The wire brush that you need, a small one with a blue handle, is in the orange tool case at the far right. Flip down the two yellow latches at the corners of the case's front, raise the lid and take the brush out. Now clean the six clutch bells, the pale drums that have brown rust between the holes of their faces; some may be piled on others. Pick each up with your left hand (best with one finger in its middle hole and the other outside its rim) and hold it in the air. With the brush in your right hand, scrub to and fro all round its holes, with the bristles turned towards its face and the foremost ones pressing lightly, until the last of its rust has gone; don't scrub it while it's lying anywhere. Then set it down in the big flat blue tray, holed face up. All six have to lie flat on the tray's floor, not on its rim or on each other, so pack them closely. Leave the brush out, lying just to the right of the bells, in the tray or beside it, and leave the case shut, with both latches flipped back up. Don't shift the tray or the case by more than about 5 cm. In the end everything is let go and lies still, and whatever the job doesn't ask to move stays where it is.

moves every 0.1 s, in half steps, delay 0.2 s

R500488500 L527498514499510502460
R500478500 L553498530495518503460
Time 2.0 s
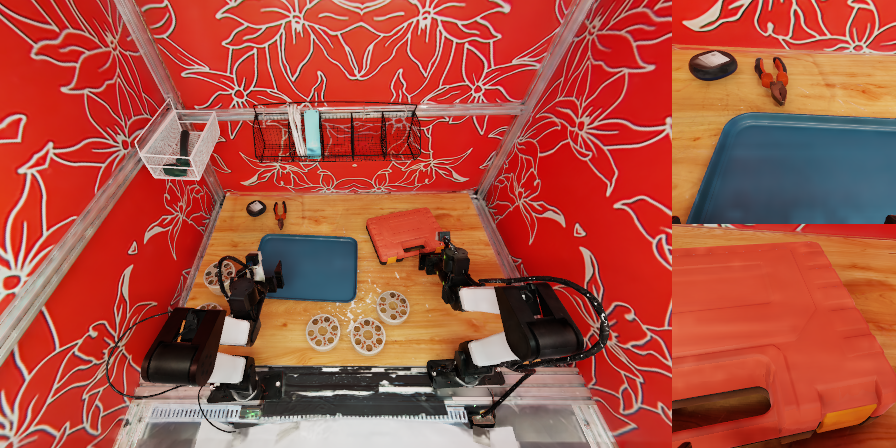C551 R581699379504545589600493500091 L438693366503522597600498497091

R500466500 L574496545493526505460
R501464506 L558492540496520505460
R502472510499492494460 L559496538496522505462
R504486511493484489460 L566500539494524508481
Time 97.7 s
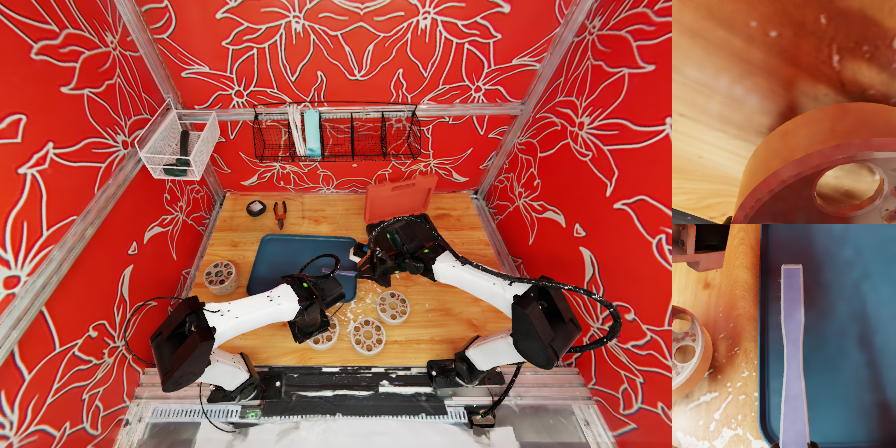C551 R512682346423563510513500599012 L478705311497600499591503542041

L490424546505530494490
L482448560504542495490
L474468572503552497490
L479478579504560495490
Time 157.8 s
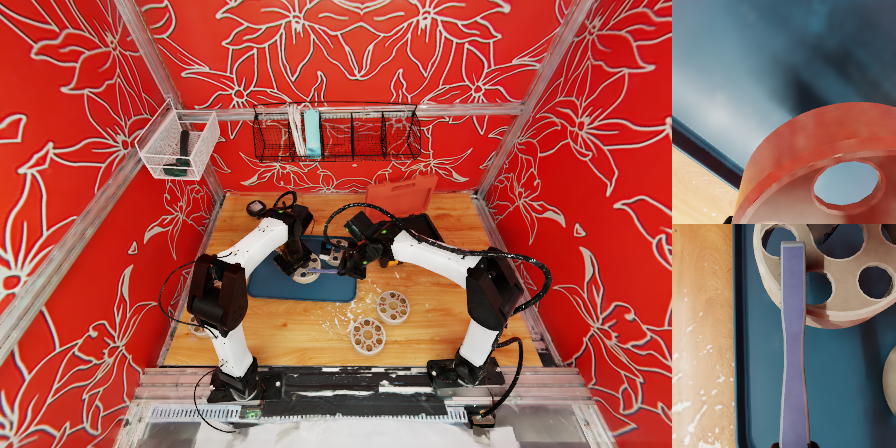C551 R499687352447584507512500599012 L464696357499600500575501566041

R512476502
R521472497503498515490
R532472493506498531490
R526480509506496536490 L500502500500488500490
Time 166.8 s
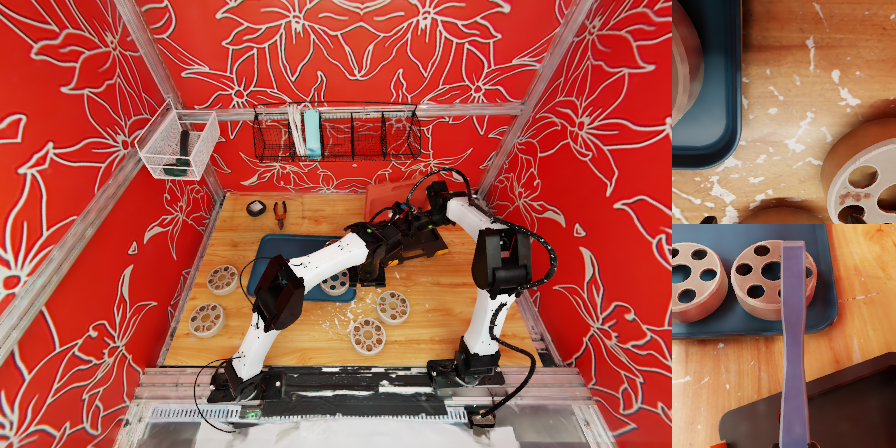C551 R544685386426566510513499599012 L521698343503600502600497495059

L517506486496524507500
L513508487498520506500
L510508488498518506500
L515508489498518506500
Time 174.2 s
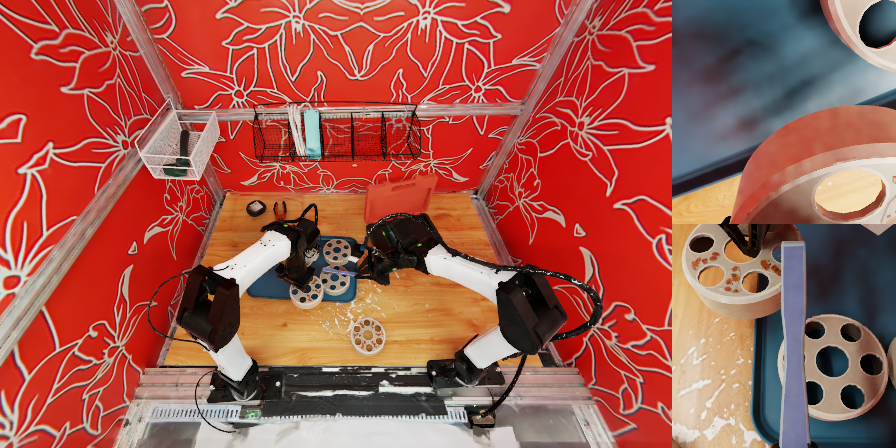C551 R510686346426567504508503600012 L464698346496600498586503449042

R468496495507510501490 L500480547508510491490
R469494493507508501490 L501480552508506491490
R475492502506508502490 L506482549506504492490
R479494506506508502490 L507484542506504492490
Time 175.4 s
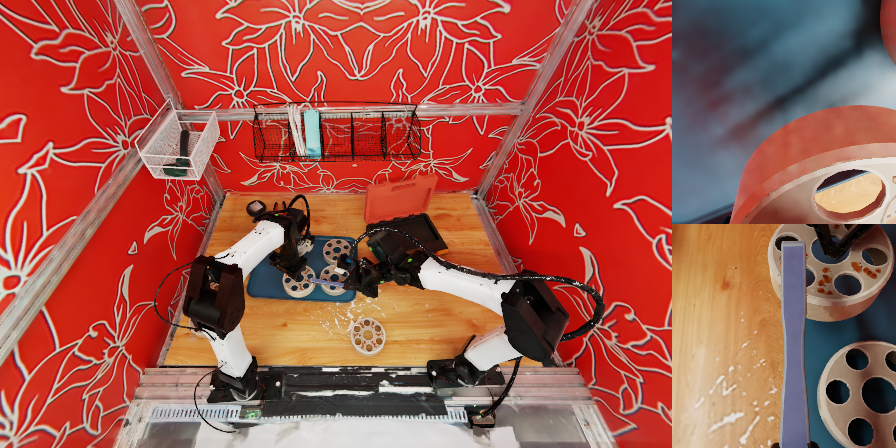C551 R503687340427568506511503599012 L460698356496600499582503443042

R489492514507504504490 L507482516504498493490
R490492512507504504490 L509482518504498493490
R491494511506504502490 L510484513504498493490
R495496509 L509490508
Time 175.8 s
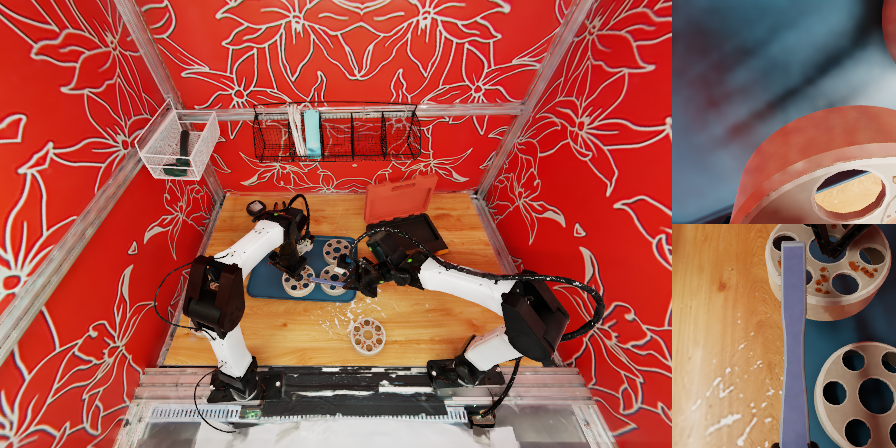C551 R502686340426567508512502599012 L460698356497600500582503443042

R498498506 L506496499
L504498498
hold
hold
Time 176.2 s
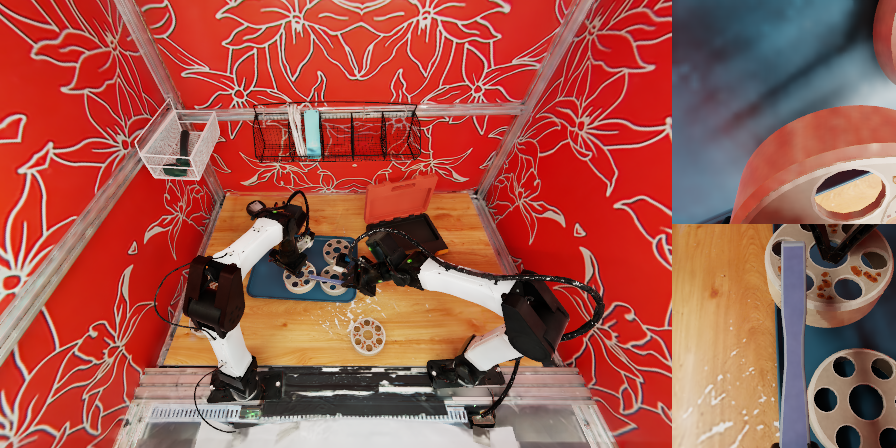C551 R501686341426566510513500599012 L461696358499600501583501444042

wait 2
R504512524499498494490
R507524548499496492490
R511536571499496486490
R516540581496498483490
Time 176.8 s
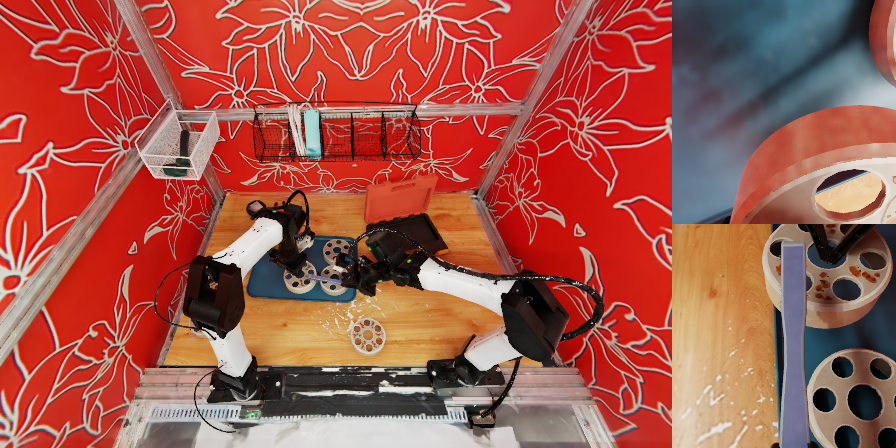C551 R501687343427567510513499599012 L461696358500600501583501444042

R498520568494496479490
R477502556492494475490
R457486540494494472490
R452488523494494469490
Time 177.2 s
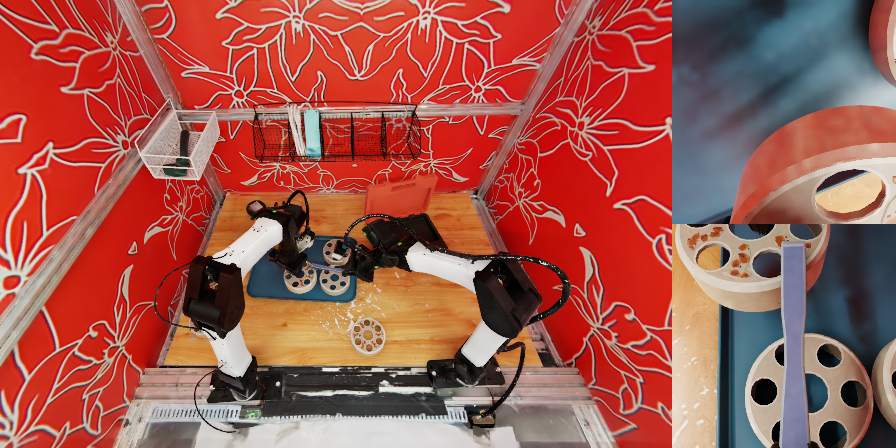C551 R501690357433573511516500599012 L461696358500600501583501444042

R456502490490494465490
R463514472488496464490
R490534471488500467490
R512548479487502471490
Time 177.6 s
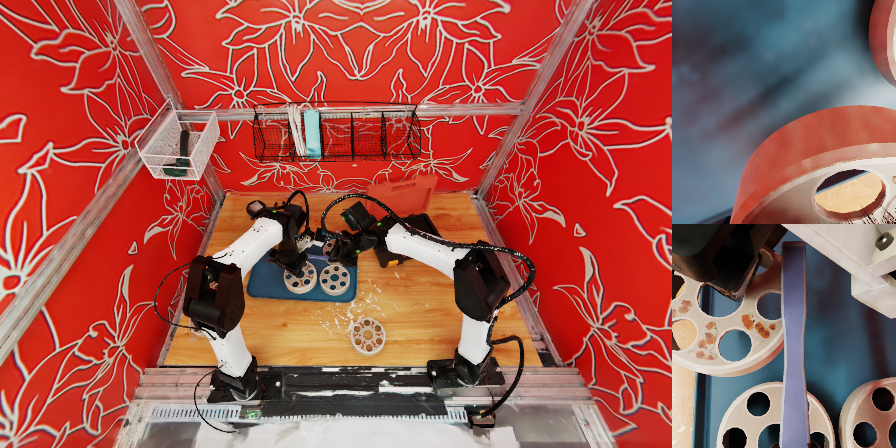C551 R489684361440579510512496599012 L461696358500600501583501444042

R530558499488506474490
R530560514488508477490
R520546519490506484490
R518540520491506485490
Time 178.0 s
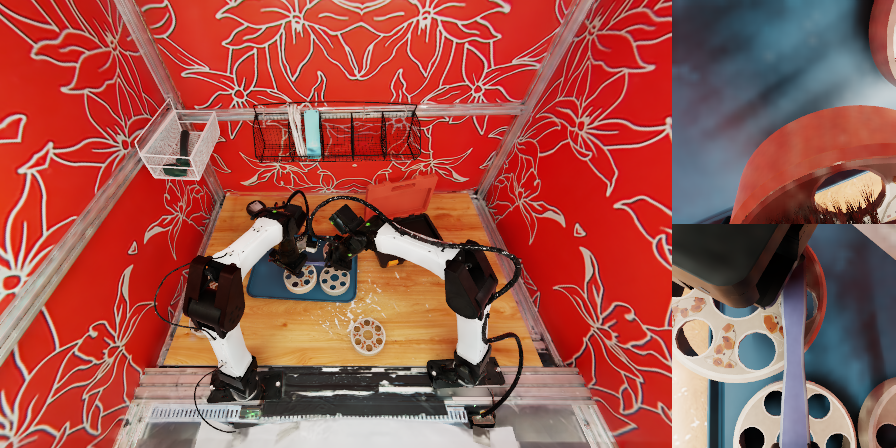C551 R489687359447584508511498599012 L461696358500600500583501444042

R519524495492502491490 L500496503
R523510469494500495490
R526524490493502489490
R532538518490506484490
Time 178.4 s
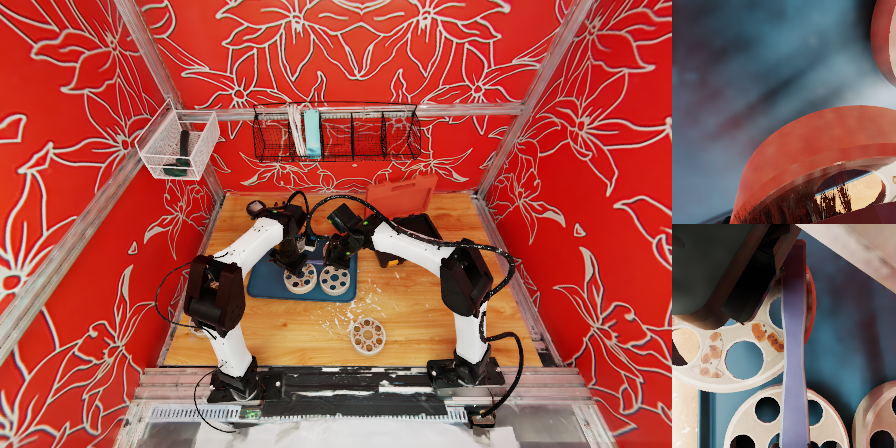C551 R488688360446584509512497599012 L461696358500600501583501444042

R523524503492502488490
R521508478494498495490
R526524493492500488490
R531540515490504481490
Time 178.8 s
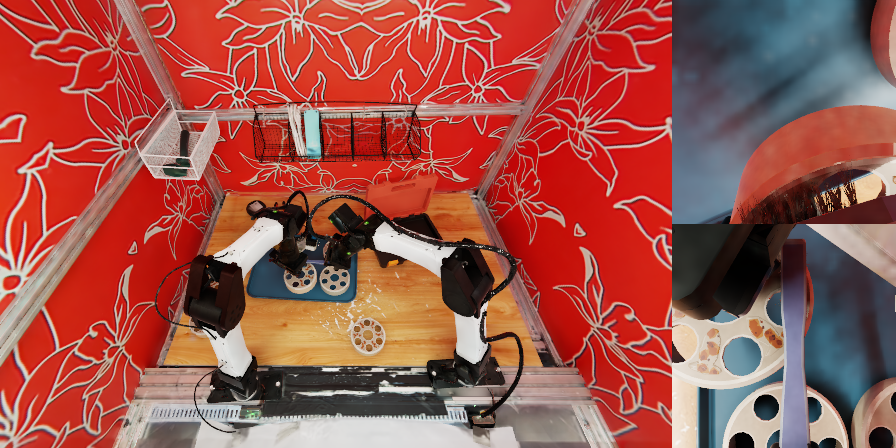C551 R488688360446584509513497599012 L461696358500600501583501444042

R535514505491502485490 L500498500502490501490
R541490485492500491490 L498498499500482500490
R545482470494498492490 L498498499500478500490
R547490469495496496490 L498498499500472500490
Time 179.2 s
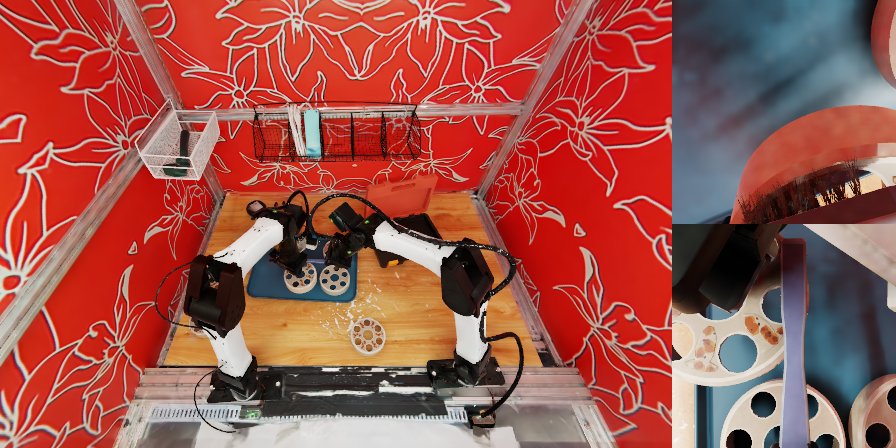C551 R489687361447585509513498599012 L461696358500600501584501446042

R539500478499494502490 L500498497500468500490
R536520485498496499490 L500498497500474500490
R527528489495496496490 L498500499502482501490
R531526500496498492490 L498500499502490501490
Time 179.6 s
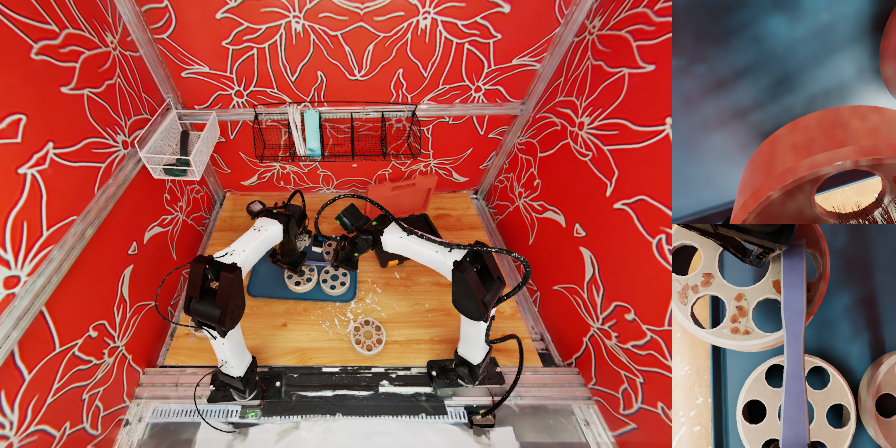C551 R494686358448585508514499599012 L461696358500600501590501455042

R543530507493502486490
R545528511493502486490
R544526513493500486490
R525518495494496492490
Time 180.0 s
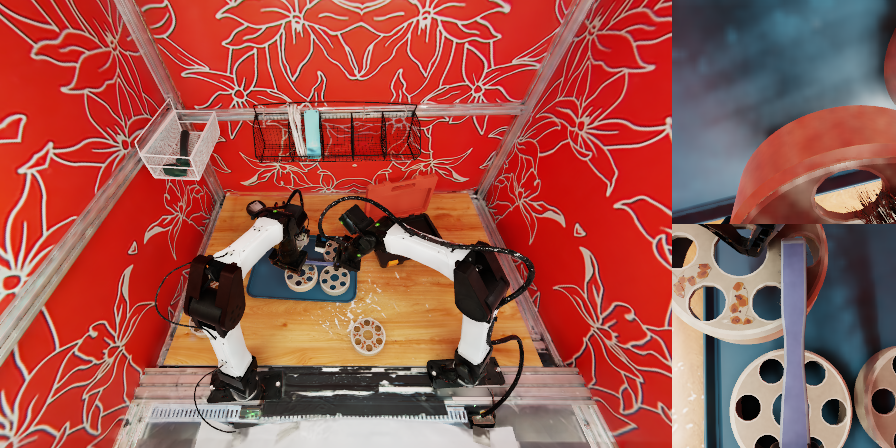C551 R496687360447584509514498599012 L461696358499600501592501461042

R506512477493494496490
R519520487492496491490
R538528501491502485490
R525520489492498491490
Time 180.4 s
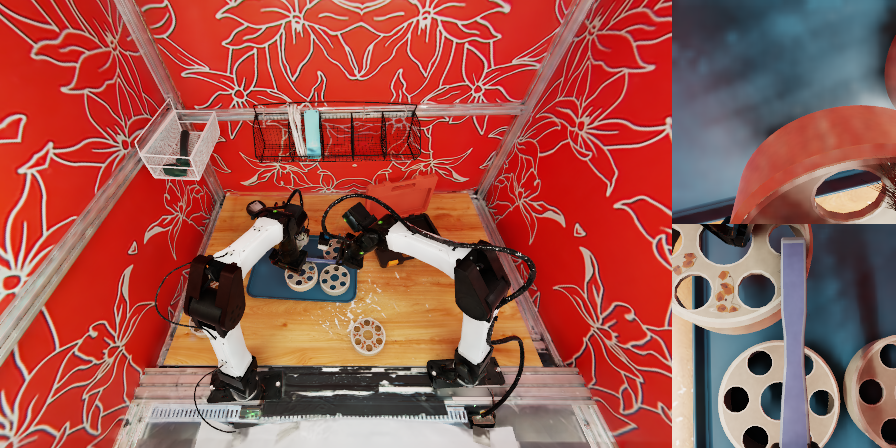C551 R497687361447584510514497599012 L461696358499600501592501461042

R508510475493494496490
R524520486492498491490
R544528500491502485490
R544528503491502485490
R534516487490500487490 L500500500498492499490
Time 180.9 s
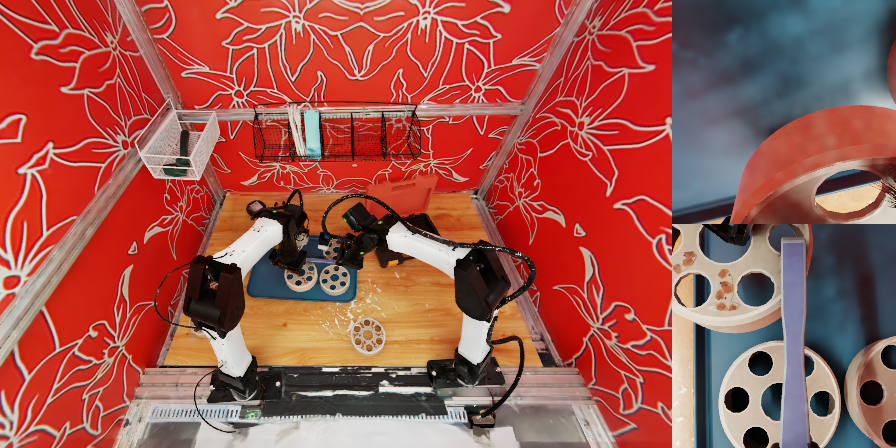C551 R497687361447584509514497599012 L461696358499600501592502461042

R524506473492500488490 L500500500498486499490
R519500464492498491490 L503498500498482499490
R518494463492500491490 L503500500498482499490
R513492462492498494490 L503500500498484499490
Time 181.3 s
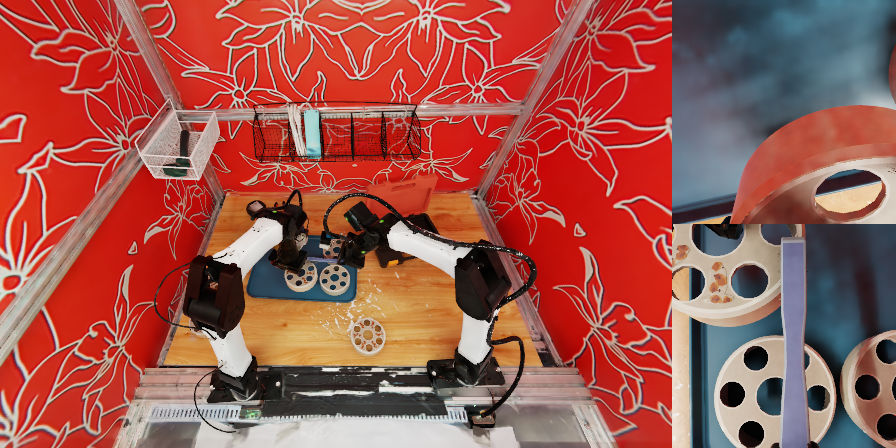C551 R499687361448585510514498599012 L461696358499600501594502465042

R508490468494500495490 L502500501500486500490
R509490471 L503500500498488499490
R511492478495500496490 L502500501498490499490
R511502480496498499490 L502500501498480499490
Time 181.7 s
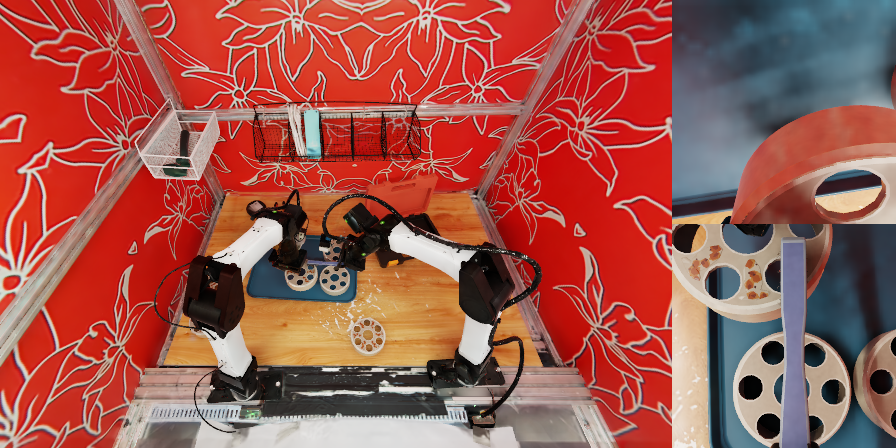C551 R499686358449585508513498599012 L461696358499600501596502472042

R512512482497498500490 L503500500498470499490
R511514483496496502490 L503500500498468499490
R506504489 L503500500498476499490
R505500491 L503500503501486498490
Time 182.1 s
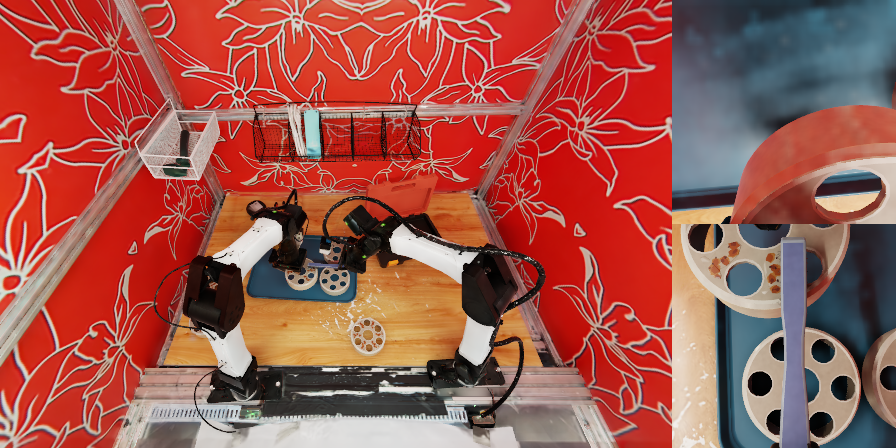C551 R500687356449585508513498599012 L460696357499600501598502483042

R505500491 L503500503501492498490
R506500489
R506500489 L503502503
R508502491 L503502503
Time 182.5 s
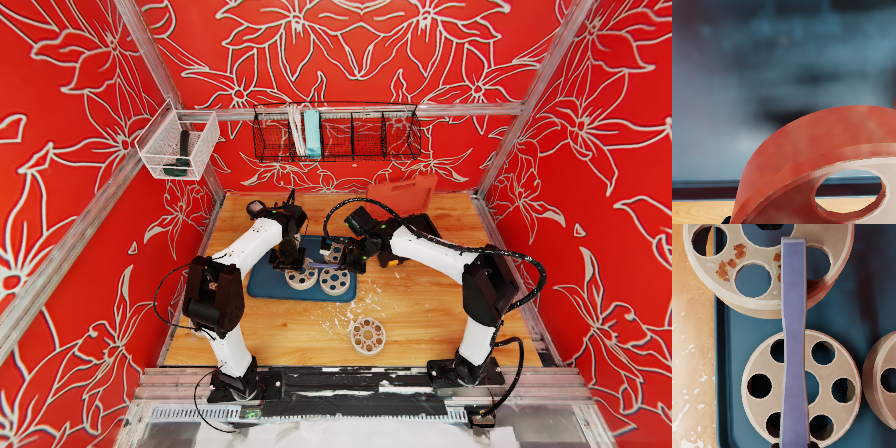C551 R499687356448585508513498599012 L460696357499600501599502488042

R506500492 L502504501
R505500494 L502502501
R504500495
R504500498
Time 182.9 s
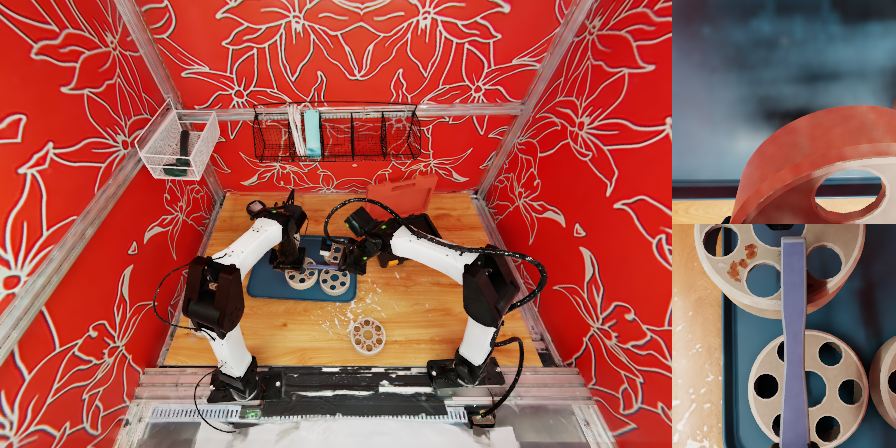C551 R499687355447585506511500599012 L460696357499600501599501490042

hold
hold
hold
hold
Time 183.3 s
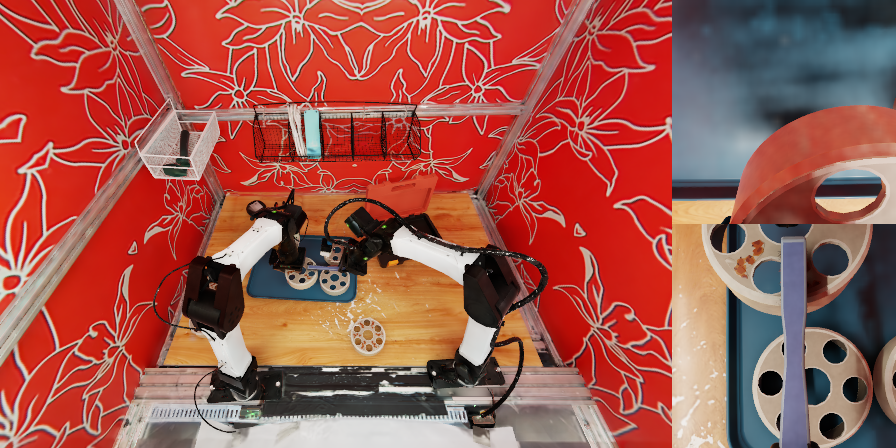C551 R500687354448585505511500599012 L460696357499600501599501490042

R505506504499502492490 L502502501498496499490
R508510506498502483490 L502502501498490499490
R521516509497504482490 L503502500498490499490
R531522513498504480490 L502502501500492500490
R530528514497504485490
R531526515497504487490
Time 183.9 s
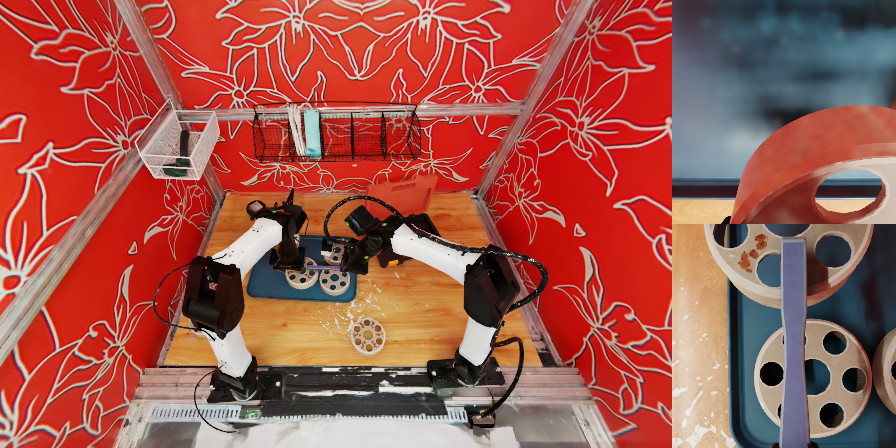C551 R501686354450587505511501599012 L461696358499600501600501493042

R510518510499502492490
R491510505501500496490
R506518502499502492490
R528526507499506486490
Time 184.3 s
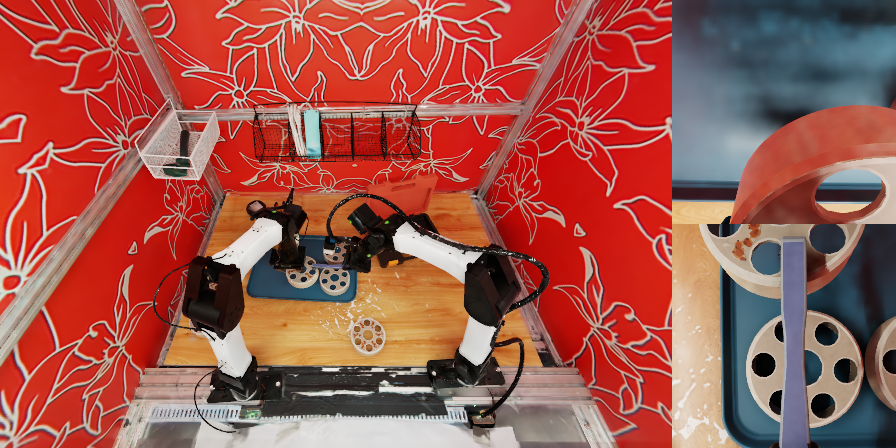C551 R503686355450587505511500599012 L461696358500600502600500494042

R511518506498504490490
R490512502499500494490
R510520503498502490490
R531526507497506485490
R509510495497506487490 L498502499497488500490
R484492479499504492490 L498502499497474500490
R473484476499504494490 L500502500497470500490
R471492481500502497490 L502502501500460500490
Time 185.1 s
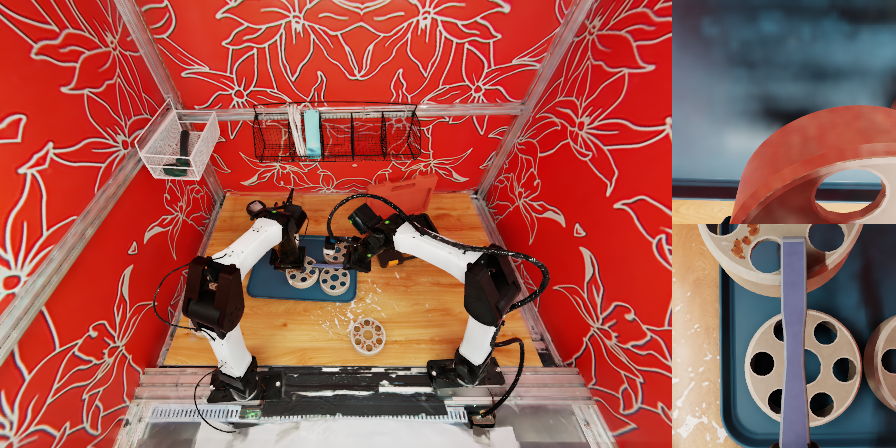C551 R503686355451587506511500599012 L461696357499600501600501498042

R473500496503502503490 L503502505500454500490
R484510510503504500490 L502502507501450498490
R490520515503502497490 L502502510501450498490
R506528505498504493490 L502502510503464500490
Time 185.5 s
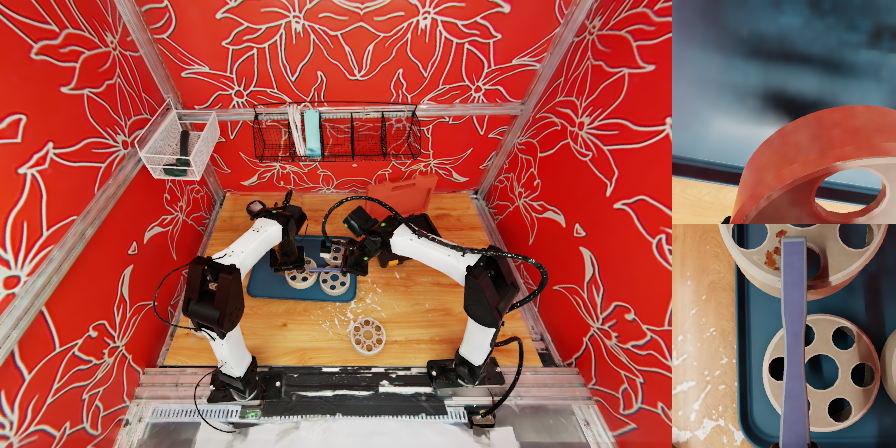C551 R501685352452588504511501599012 L460696356498600499598502518042

R521534497496504489490 L504502508503478500490
R526534493496504489490 L504502508503490500490
R531530487496502489490 L505502509503494497490
R515508497499502494490 L505502509
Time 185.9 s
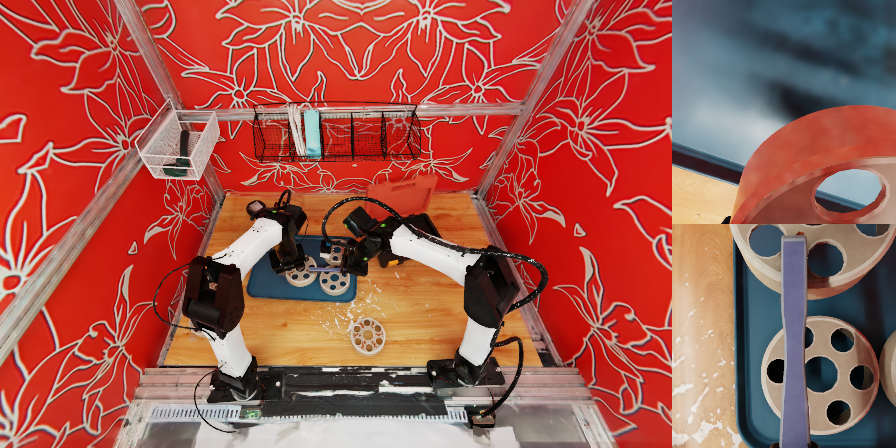C551 R501686352451587505511500599012 L460696357498600500595502532042

R500488510502500501490 L505502509
R485498519 L505502507
R474508522501502498490 L503500505
R487522515498502493490 L502502504
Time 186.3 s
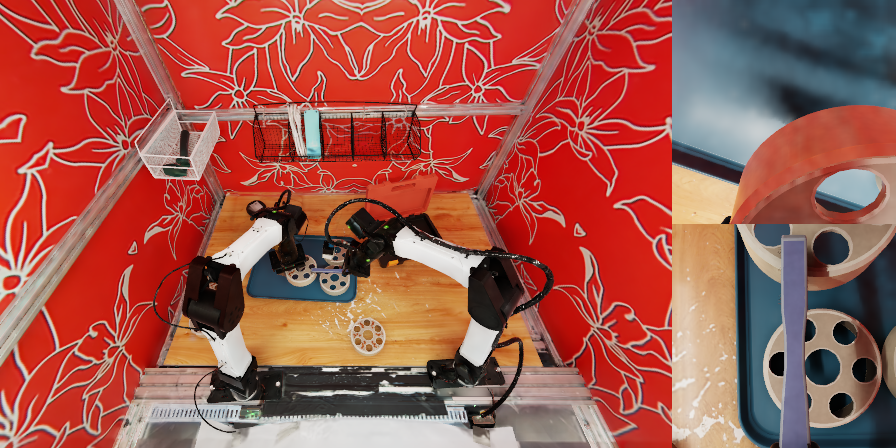C551 R503686352452587505511501599012 L460696357499600500594501533042

R509536502496502486490
R524532496495502488490
R529526493496502489490
R511518496499502494490
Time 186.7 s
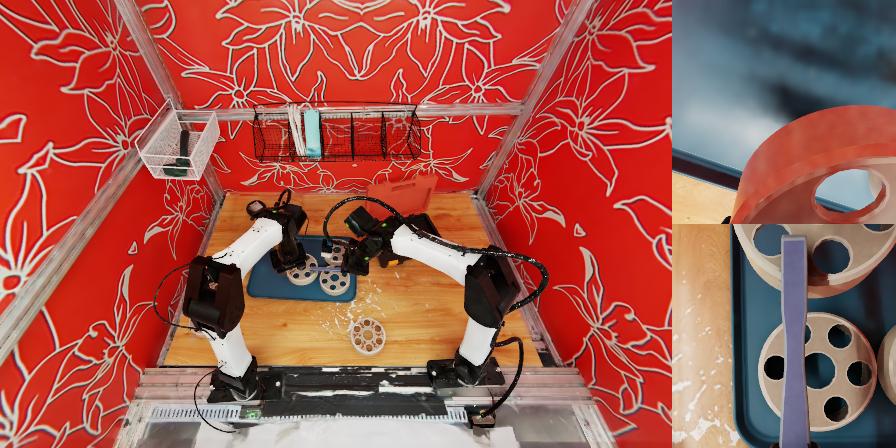C551 R502686353452588505511501599012 L461696358499600501594500534042

R493504505503502500490 L500496500
R509514495498502493490 L500496500
R530524486495504488490 L500496500
R505508481495504488490 L500496500500490500490
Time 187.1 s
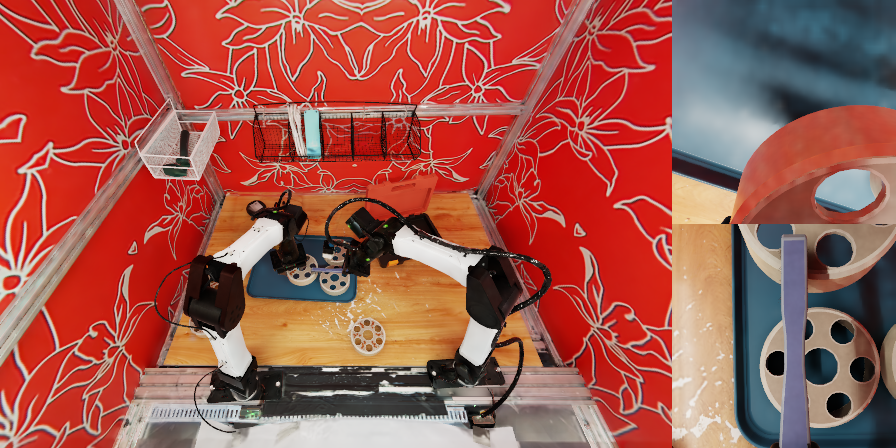C551 R502687352452587504511501599012 L461696358499600500594501534042

R476492475496504489490 L500496500500478500490
R451476481498504490490 L500496500500470500490
R452482486499504494490 L499496502500474500490
R454498499500506497490 L499496502500466500490
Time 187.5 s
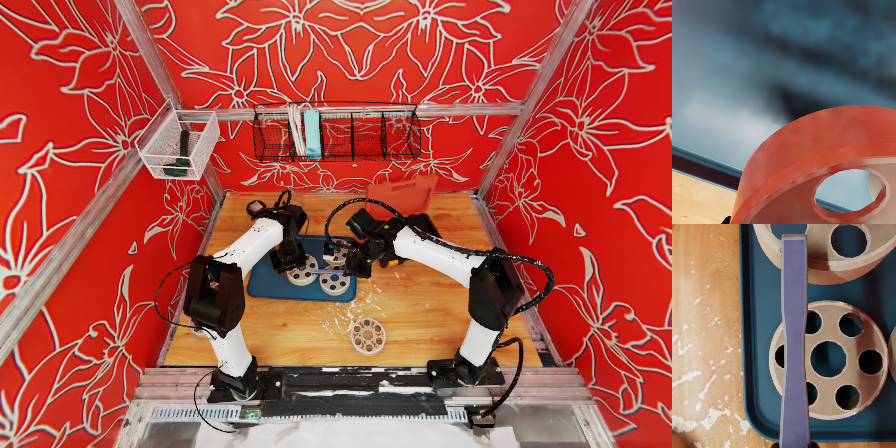C551 R501684349454589503510502599012 L461696357499600500592501540042

R464514506500508497490 L500496500500456500490
R459518513500506497490 L499496502500448500490
R450514513503504500490 L499496502500442500490
R451510522504504501490 L500496500500442500490
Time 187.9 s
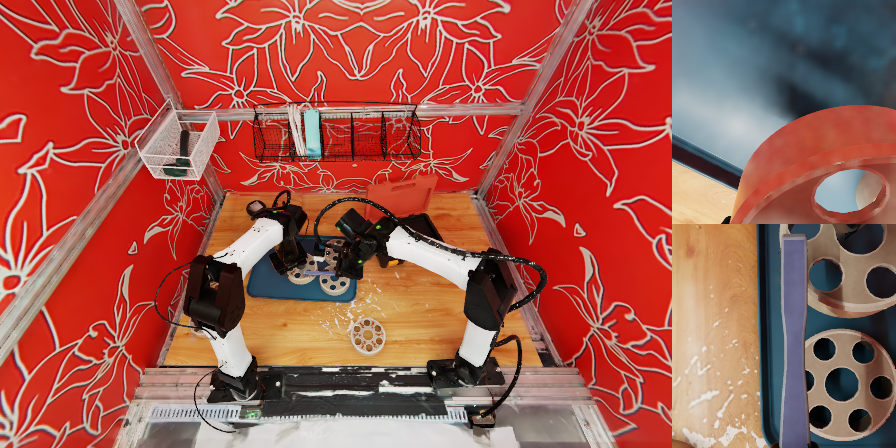C551 R496683347454589503510502599012 L461696357499600500584501555042

R456508528506504502490 L499496502500446500490
R460506532505504504490 L499496502502454501490
R466508532505504504490 L499496502502462501490
R470510530505504504490 L499496502502466501490
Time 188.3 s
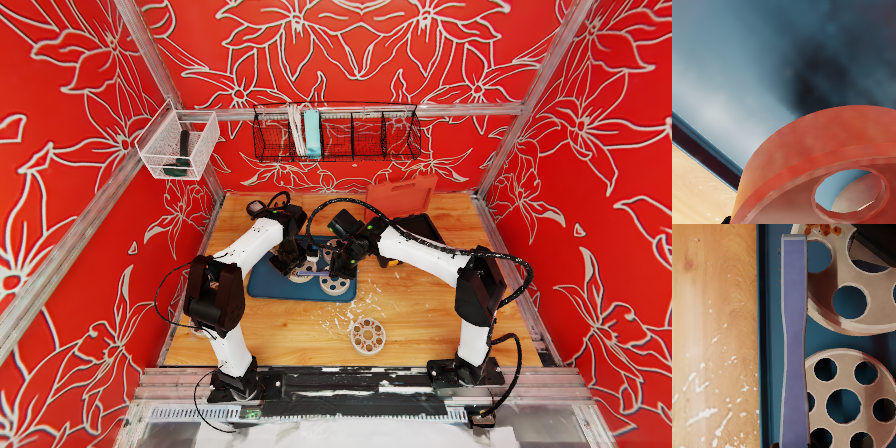C551 R492683348453588503510502599012 L461696357500600500569500572042

R472512531505504504490 L499496502502470501490
R473512532505504504490 L499496502502470501490
R472512531505504504490 L499496502502474501490
R474508528505502504490 L496496502502482501490
